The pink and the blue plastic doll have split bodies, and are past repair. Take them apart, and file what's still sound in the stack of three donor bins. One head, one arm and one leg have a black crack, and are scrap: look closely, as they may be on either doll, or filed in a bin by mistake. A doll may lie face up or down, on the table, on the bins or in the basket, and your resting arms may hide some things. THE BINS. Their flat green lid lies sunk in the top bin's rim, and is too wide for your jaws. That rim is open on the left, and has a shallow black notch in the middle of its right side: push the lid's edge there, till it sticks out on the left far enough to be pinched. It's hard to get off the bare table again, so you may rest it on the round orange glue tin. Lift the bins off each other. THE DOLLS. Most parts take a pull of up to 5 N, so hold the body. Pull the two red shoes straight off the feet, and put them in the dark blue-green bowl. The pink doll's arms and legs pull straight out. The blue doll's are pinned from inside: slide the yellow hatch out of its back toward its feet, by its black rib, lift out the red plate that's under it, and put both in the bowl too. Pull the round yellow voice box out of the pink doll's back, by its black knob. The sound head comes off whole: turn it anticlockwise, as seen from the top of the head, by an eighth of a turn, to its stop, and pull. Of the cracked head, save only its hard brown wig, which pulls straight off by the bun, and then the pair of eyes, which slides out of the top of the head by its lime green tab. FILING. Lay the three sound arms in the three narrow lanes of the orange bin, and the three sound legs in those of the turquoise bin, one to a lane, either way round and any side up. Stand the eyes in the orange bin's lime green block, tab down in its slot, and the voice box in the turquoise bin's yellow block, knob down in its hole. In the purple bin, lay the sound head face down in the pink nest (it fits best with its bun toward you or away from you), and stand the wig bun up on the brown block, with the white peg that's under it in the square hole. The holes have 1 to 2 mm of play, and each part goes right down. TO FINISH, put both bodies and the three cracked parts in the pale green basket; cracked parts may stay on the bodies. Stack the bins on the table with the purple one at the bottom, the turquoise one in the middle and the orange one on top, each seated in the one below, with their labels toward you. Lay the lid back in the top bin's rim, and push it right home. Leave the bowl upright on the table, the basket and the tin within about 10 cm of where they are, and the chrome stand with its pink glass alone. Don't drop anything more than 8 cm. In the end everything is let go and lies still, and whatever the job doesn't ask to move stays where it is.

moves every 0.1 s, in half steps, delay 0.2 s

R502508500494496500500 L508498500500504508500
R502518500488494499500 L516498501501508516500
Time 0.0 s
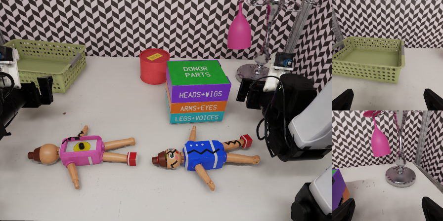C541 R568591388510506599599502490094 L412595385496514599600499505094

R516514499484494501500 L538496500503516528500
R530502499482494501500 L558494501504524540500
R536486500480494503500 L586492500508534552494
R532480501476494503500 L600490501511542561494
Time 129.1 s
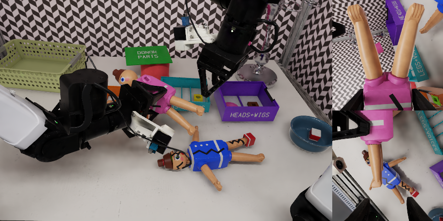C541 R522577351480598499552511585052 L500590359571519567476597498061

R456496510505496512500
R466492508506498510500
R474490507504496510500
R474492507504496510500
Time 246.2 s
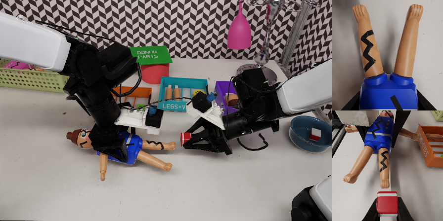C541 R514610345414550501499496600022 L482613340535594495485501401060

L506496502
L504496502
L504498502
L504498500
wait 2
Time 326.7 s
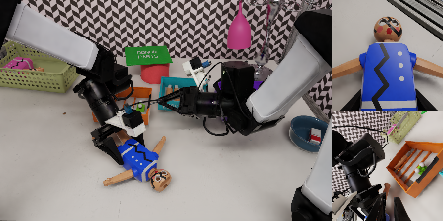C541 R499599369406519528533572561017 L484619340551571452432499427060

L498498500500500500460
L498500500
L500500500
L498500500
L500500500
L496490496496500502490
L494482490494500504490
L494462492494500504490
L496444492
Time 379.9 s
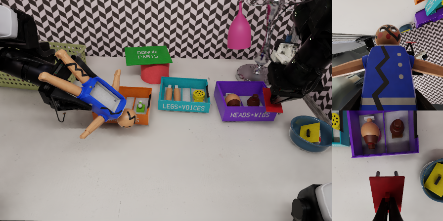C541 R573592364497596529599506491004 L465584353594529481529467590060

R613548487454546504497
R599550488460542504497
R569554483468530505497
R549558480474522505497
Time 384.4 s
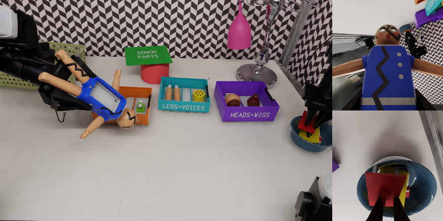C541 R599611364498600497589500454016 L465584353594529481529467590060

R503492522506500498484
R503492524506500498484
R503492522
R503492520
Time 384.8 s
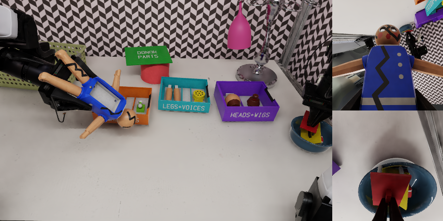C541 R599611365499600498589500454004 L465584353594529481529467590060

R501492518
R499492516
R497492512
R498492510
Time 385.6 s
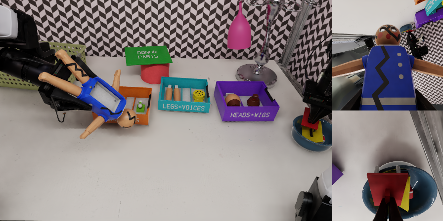C541 R601611367500600500589500454004 L465584353594529481529468590060

R496498498
R498498498
R498498498
R498498498
R498498498
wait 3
R496494496
R494490492496498502497
R495484488494496502497
R493478486494494504497
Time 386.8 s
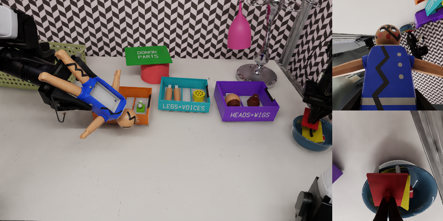C541 R600610367500600499589500454004 L465584353594529481529468590060

R491484478488490505497
R489490469482486509497
R491496470479484511497
R493502472477484511497
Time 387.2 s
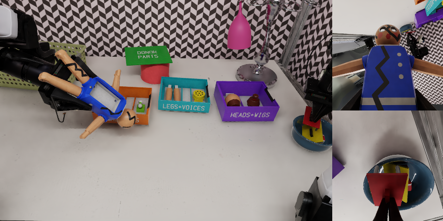C541 R600607365498600495590500455004 L465584353594529481529468590060

R493514476482488509497
R493520480486490507497
R495522482490492506497
R495528484490494506497
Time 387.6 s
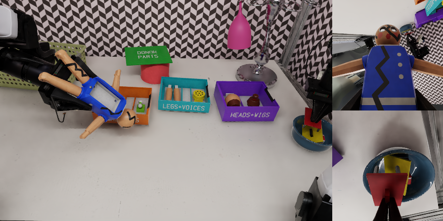C541 R599607363495599489592500460004 L465584353594529481529468590060

R495528484490496506497
R495530482490496504497
R495526484492496504497
R497522484494496504497
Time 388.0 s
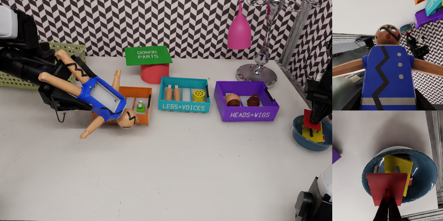C541 R599608363494599487592500461004 L465584353594529481529468590060

R499520488494496504497
R499520488494496502497
R497520488494496502497
R497520488494496502497
R498516490496498502497
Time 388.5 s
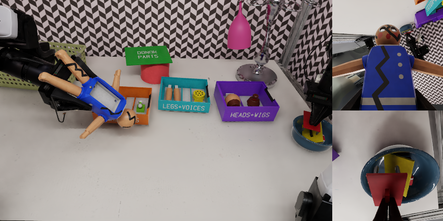C541 R598609362494599486592500461004 L465584353594529481529468590060

R500510494
R502504498
hold
hold
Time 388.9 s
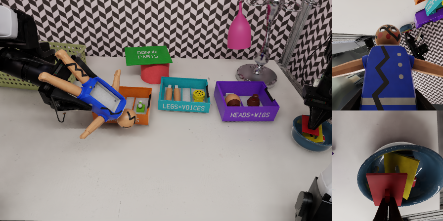C541 R598611361493599484593500462004 L465584353594529481529468590060

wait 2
R500502498
R500504500
R500504500500500500514
R500502500500500500513
R500502500500500500510
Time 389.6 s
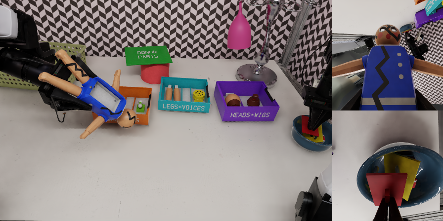C541 R598611361493599484593500463006 L465584353594529481529468590060

hold
hold
hold
hold
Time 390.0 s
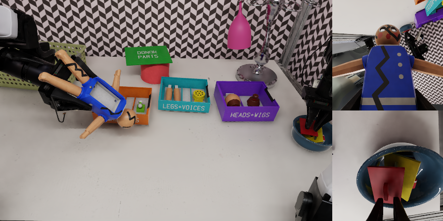C541 R598611361493599484593500463015 L465584353594529481529468590060

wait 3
R500494498 L494498494498500500490
R498490496 L488494489494502502490
R496476494 L472490499482496503490
R494464490 L458486510472488507490
R492452498500504502500 L443480527459478512490
R490440508502506504500 L439474531449470516490
R463440510508510506500 L445476530437466519490
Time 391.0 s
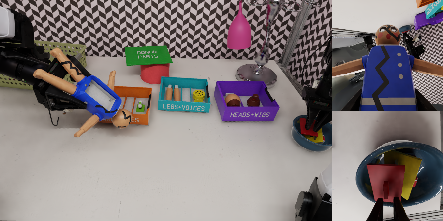C541 R597611360492598482593500463015 L459583356595527484523478595060

R434448503509512512500 L453482526429466521490
R394454489509516518500 L466484533435466519490
R365448486511518523500 L474484541441466517490
R345444485513522527507 L504490546459476516490
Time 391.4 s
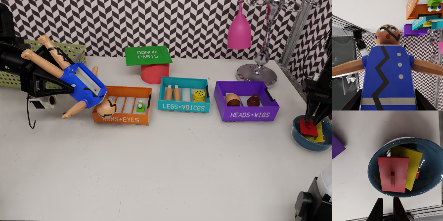C541 R594606362490598485592503460015 L453580361595529493507502600060

R334442486515524529507 L530494549477484513490
R331444484515526531508 L543500534491494512490
R332446488517526531505 L551504516498500510490
R336448495517528531508 L536500508502500508490
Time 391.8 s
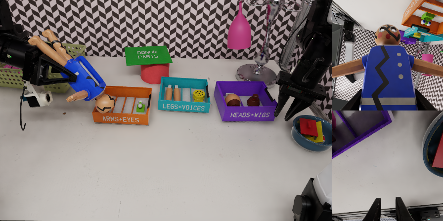C541 R567599359478597491589516457024 L455579368594533497495525597060

R338448501519528531506 L522500501504498506490
R338448503519528533507 L508492502508496506490
R340446503519528533505 L502488502510498506490
R340444505518528535508 L502484504512498507490
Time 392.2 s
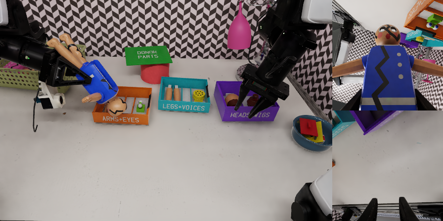C541 R541594356466594499584529454033 L460582368594533495495530595060

R340440507518528535505 L500484502512500507490
R340438507518528537507 L500484502512500507490
R338436507520526539505 L500484500512500507490
R338434507520526537508 L502486500512500505490
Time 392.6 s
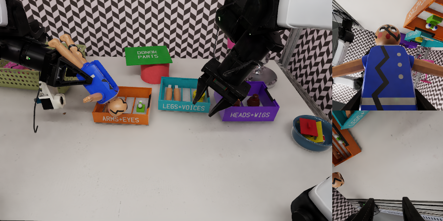C541 R516590353455589506577542452042 L460582368594534496494530595060

R337432509522526537505 L502492502508500502490
R341434509520524537500
R343434513518522535500 L498506502
R361432518519520533500 L498506502
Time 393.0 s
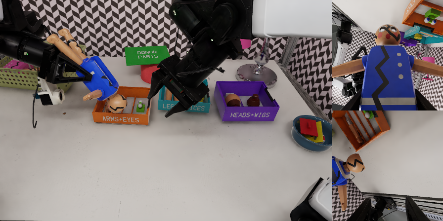C541 R492586347445583512569553452049 L460579368593536497493524597060

R377432516519518531500 L500506500
R411436518515514527500 L500504500
R435444519513512523500 L500504500
R459448522511510521500 L500504500
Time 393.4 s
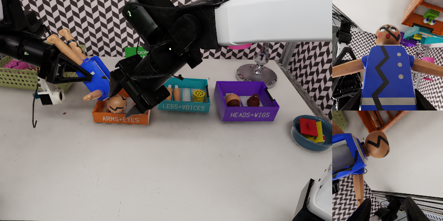C541 R474584346439578518563560451049 L460579368593536498493524597060

R471452521511508517500 L500504500
R475454517509506516500 L500504500
R477456513509506514500
R477456513509504514500
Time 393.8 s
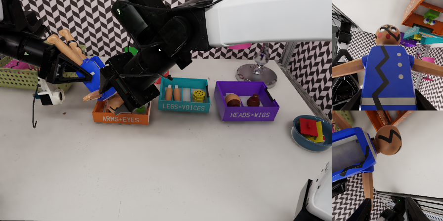C541 R472583347438576520560562450049 L460579368593536497493524597060

R477456513509504514500
R481460511509502512500
R488470507506502508500
R494484504
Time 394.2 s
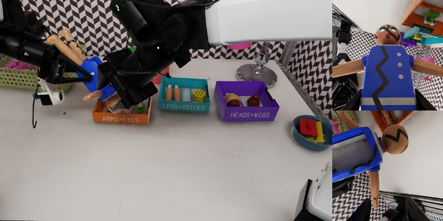C541 R470579348435573523557566451049 L460579368593536497493524597060

R498492500
hold
hold
hold
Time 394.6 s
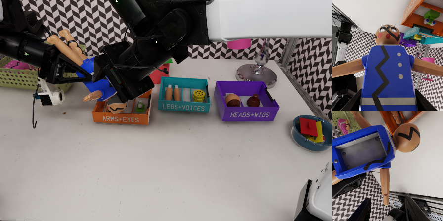C541 R469577349434571524555568452049 L460580368593536497493525597060

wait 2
R490502502502500510500
R478504505503500520500
R470516507503500518500
R468528505501500512500
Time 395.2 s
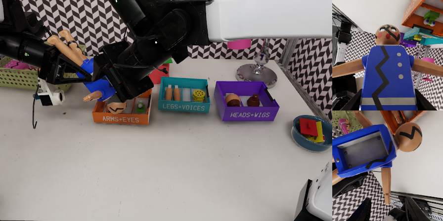C541 R468577350432569526553570452049 L460580368593536497493525597060

R466528504500498508500
R466542504
R476548505
R484542501494498496500
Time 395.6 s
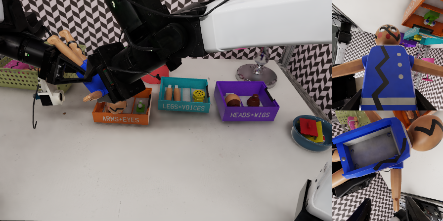C541 R463578351428564527548574454049 L460580368593536497493525597060

R490530500
R494524498
R496516498
R496514496
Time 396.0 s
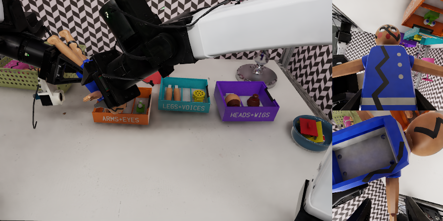C541 R461582351429565526549573453049 L460580368593536497493525597060

R496514498
R496514498
R496514498
R498510498
R498506498
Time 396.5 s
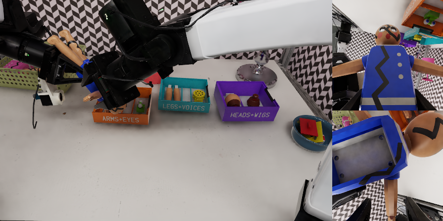C541 R461583351429566526550572452049 L460580368593536497493525597060

R500502498
R500504498
R502504498
R502504498
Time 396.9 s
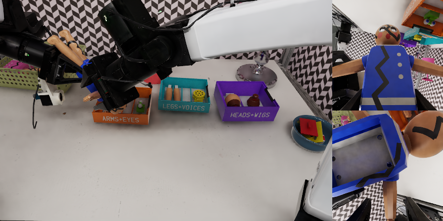C541 R461583351429566525550572452049 L460580368593536497493525597060

R502504498
R502504498
R502504498
R502504498
R502504498
R502504498
R502504498
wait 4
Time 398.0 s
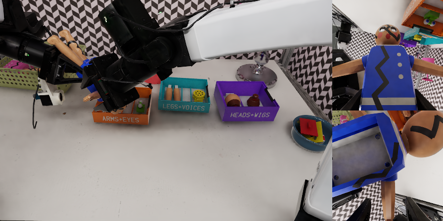C541 R461584351429566525550572452049 L460580368593536497493525597060

R500500502502500500460
R500500502502500500460
R500498502502500500471
R500498500500500502486
R500498500500500502487
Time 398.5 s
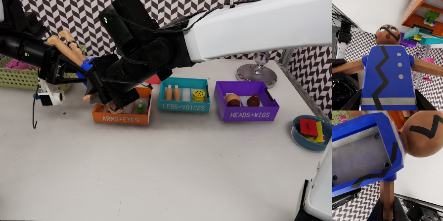C541 R461584351429566525550572452014 L460580368593536497493525597060

R500498500500500502487
hold
hold
hold
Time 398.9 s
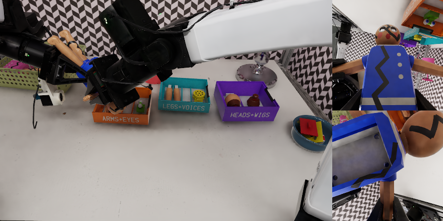C541 R461584351429566525550572452014 L460580369593536497493524597060

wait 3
R498496498 L498500502502500502490
R496494494500496502490 L498502504504500502490
R492490490498494504490 L498504508506500502490
R491488484498492506490 L495506512510500504490
R489484479498490506490 L495508516512500505490
R485480475498488508490 L495510518514500507490
R483478471496486510490 L495512518516500507490
R481476467496484510490 L493512520516500509490
R481476467496486510490 L493512518514500507490
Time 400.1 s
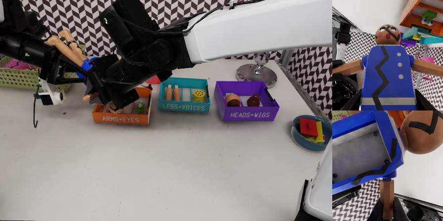C541 R460584351428565525550573452014 L460580369593537498493522597060

R481474467498486510490 L495510516512502507490
R483476469498486508490 L495508514510502506490
R483476471498488508490 L495506512510500504490
R485476475498488508490 L495504512510500504490
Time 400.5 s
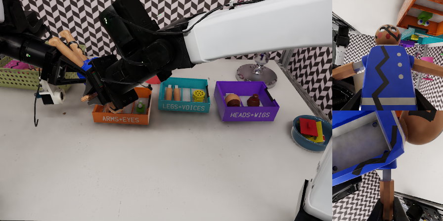C541 R460584350428565523550572452014 L460581370593538499493520598060

R485474477500490508490 L497502512510500504490
R485476477500490508490 L498502510508500504490
R487474477500490508490 L498500508506500504490
R492476492502494506490 L498500504
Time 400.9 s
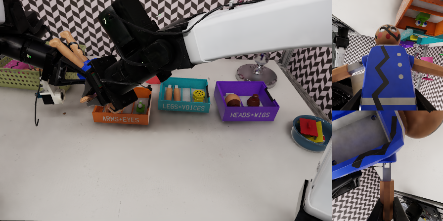C541 R459583347426565520551572453014 L459582371592538500493517598060

R500480506
R501482512
R502486510
R500490510
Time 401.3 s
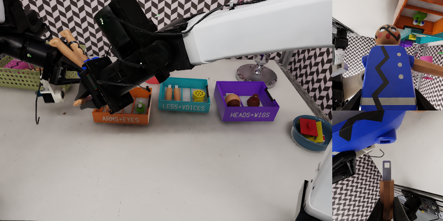C541 R458582345424563516551573454014 L459582372592539500493516599060

R500492508
R500494508
R502498506
R502500504
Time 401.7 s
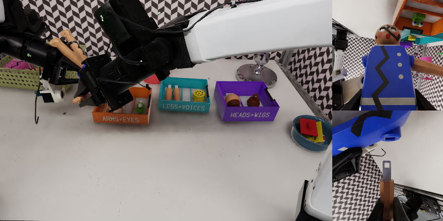C541 R457580345424562517550574454014 L459582372592540500493515599060

R502502504
R502502504
R502502504
R502502502
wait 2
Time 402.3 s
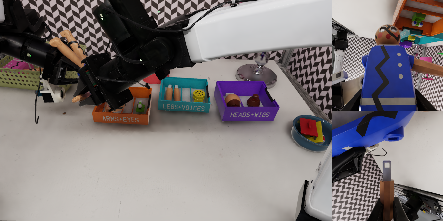C541 R457580345424562517550574455014 L459582372592540500493515599060

hold
L494498492498502500490
L491494486
R504506500 L472488489496502500490
R506508498500500496490 L456484494496498498490
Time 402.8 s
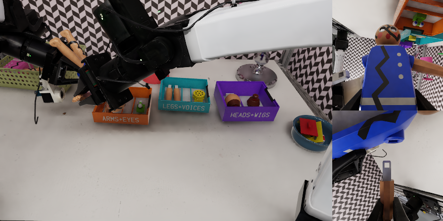C541 R457580345424562517550574455014 L459581371592540499494516599060

R512518503503498488490 L423474521498486498490
R518526505505494482490 L400474538500474498490
R529536521510492466490 L392486545500464498490
R536550538516490455490 L396496543500460498490
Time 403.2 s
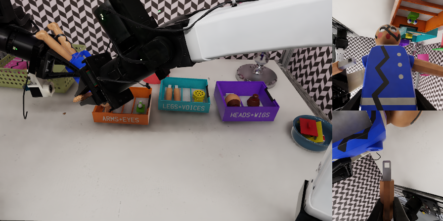C541 R458581346425564518552574457014 L448577375591540507487513598060

R543568562521486439490 L433520527496468498490
R553594574524484423490 L461534514494476496490
R560610587526482411490 L488534501494486496490
R566612589528482405490 L498520498498492498490
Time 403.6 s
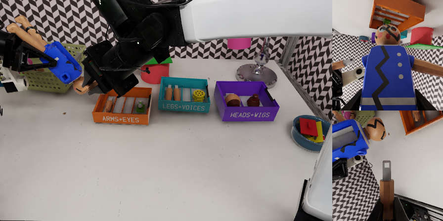C541 R461580356436573525566568468014 L434579380588540523469514594060

R568612591530480405490
R570612593530480403490 L502494498
R566614591528482409490 L502492496
R560614587526484413490 L502492494
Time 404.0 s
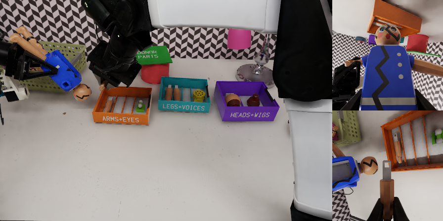C541 R466591373465586536589543484014 L433583381588540525467516593060

R553612566519488427490 L502494492
R546608552513490439490 L502494492
R539592528506494454490 L502494494
R533576514502496466490 L502494498
